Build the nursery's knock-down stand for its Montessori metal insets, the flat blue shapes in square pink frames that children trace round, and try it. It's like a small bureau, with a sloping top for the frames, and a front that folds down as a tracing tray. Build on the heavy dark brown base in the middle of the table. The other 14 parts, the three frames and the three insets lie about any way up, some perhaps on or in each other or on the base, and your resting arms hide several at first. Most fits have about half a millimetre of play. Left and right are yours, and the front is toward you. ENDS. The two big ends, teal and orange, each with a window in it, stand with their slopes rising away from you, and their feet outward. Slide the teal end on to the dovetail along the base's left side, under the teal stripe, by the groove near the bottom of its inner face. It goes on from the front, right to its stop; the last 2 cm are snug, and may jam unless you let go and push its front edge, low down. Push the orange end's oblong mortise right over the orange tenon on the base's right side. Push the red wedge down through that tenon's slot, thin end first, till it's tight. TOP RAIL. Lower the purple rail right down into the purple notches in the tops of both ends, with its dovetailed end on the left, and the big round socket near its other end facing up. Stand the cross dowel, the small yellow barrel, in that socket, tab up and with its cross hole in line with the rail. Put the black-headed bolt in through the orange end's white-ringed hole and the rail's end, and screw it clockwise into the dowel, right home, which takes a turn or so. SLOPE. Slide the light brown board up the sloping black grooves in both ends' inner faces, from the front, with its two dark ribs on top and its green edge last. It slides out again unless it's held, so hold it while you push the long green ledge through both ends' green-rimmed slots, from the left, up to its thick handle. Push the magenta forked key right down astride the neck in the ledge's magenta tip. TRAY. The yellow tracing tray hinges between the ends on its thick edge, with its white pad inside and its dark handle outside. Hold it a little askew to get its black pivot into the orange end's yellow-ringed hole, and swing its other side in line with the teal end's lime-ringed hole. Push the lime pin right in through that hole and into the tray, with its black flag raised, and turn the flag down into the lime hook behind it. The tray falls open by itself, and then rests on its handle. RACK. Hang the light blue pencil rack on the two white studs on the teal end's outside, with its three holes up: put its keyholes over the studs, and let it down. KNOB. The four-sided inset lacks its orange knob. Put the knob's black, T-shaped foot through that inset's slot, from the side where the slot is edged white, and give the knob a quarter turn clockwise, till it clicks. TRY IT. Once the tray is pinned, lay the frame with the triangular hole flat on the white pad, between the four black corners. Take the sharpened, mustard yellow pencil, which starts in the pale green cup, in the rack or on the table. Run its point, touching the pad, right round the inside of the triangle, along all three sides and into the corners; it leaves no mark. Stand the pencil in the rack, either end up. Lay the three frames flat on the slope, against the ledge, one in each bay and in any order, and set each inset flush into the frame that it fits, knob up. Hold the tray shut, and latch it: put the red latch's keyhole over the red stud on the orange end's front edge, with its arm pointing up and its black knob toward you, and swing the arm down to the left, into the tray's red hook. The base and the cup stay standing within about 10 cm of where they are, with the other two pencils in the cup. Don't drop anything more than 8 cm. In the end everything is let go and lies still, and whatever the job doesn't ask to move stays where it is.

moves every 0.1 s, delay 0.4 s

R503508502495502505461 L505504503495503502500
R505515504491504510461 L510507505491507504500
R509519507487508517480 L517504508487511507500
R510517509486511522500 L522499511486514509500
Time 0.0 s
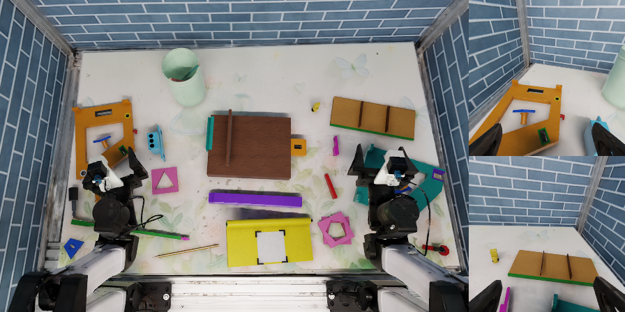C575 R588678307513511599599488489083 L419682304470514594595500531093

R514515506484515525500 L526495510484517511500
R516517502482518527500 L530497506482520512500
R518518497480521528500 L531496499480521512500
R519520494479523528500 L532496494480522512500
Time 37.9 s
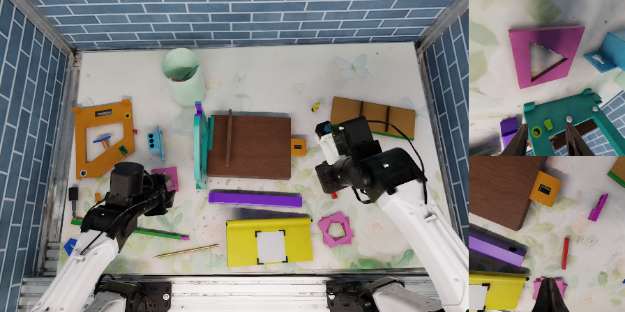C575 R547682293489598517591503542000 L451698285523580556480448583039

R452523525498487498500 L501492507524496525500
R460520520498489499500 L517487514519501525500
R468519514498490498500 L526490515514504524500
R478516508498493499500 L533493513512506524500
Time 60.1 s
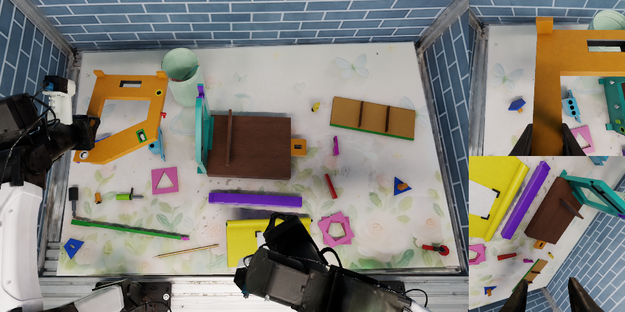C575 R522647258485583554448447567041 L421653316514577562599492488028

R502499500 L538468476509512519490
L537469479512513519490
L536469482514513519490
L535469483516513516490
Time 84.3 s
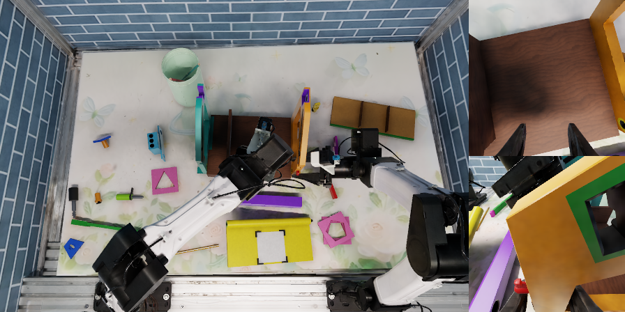C575 R539693297403523505504497600035 L514694306514586548596499473044

R532509478484505478500
R531515469477510467500
R526515463476515463500
R526514466477521463500
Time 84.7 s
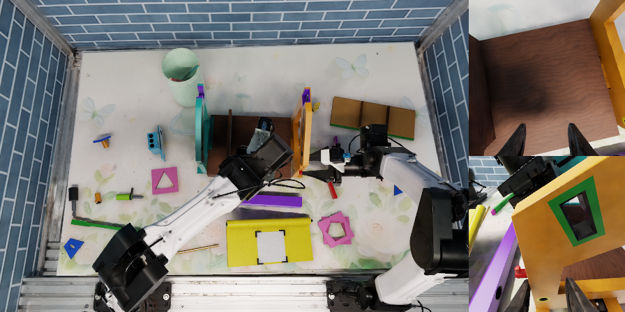C575 R547692297404527506507499600035 L514694306514586548596499473044

R527518472480528467500
R527521476482533470500
R528521480486538475500
R529517485490541478500
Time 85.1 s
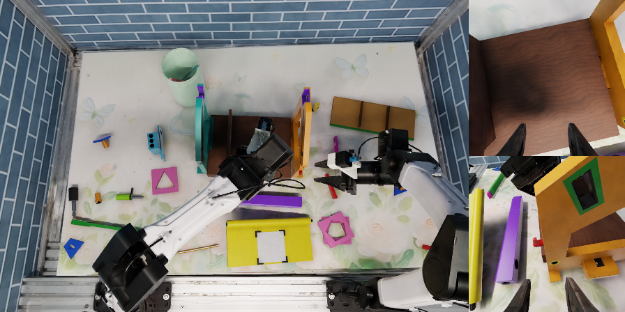C575 R553691289415552512518507598035 L514694306514586548596499473044

R530515488495543483500
R530512491498545486500
R530511491501545491500
R530509493504545494500
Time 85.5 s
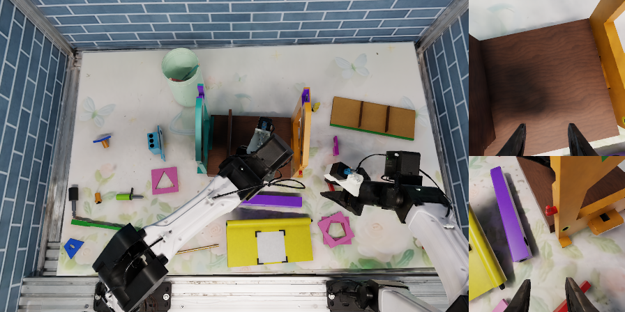C575 R559694280439573530552509585035 L514694306514586548596499473044

R529508496506543498500
R527507499508541501500
R524507503509535503500
R521508506509530504500
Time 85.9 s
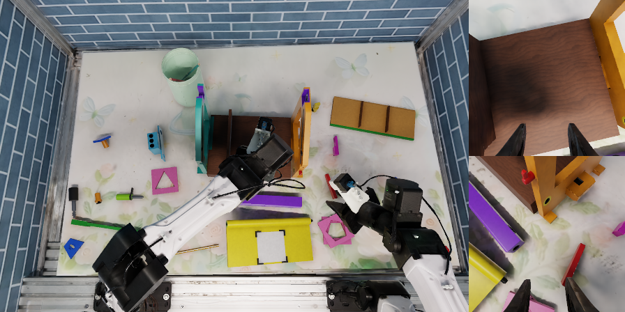C575 R563695275457576548577503564035 L514694306514586548596499473044

R516508510507521502500
R511509511504513500500
R509506512504509499500
R508506511503507499500
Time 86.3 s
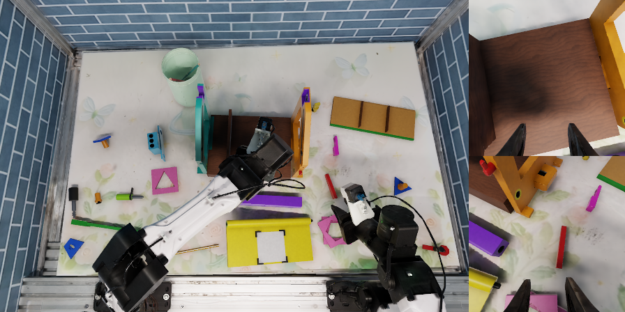C575 R567697272471570565592501539035 L514694306514586548596499473044

R507506509503506498500
R506505507502506498500
R506503506502505498500
R507502505502505498500
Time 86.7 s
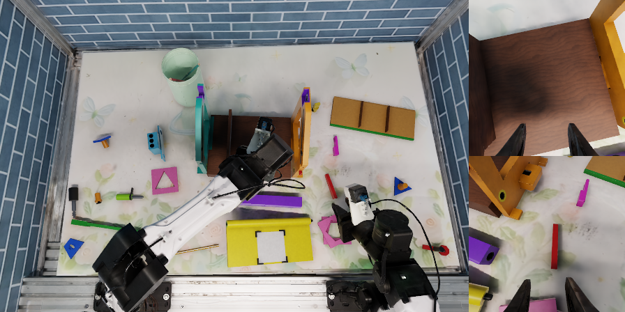C575 R567700274474570567594502533035 L514694306514586548596499473044

R508502505502505498500
R508502505502506498500
R508502504502505498500
R507502503502505498500
